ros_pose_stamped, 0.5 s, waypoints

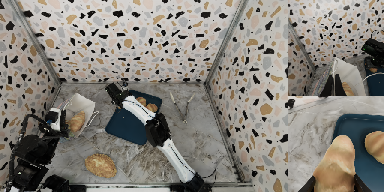R 502 60 89, 62 3 -78, -16 -97 -17, 55. L 238 265 335, 100 -8 4, -7 -96 -28, 3. Camera -137 -64 879, 65 -2 -76, -1 -100 1
right_pose: {position: {x: 0.5015, y: 0.0604, z: 0.0890}, orientation: {x: -0.938, y: 0.103, z: -0.326, w: 0.054}}
right_gripper: {position: 0.0546}
left_pose: {position: {x: 0.2380, y: 0.2647, z: 0.3348}, orientation: {x: -0.681, y: 0.128, z: -0.717, w: 0.074}}
left_gripper: {position: 0.0034}

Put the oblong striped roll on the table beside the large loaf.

right_pose: {position: {x: 0.4999, y: 0.0581, z: 0.1047}, orientation: {x: -0.935, y: 0.105, z: -0.334, w: 0.060}}
right_gripper: {position: 0.0524}
left_pose: {position: {x: 0.2384, y: 0.2642, z: 0.3351}, orientation: {x: -0.682, y: 0.129, z: -0.716, w: 0.075}}
left_gripper: {position: 0.0000}
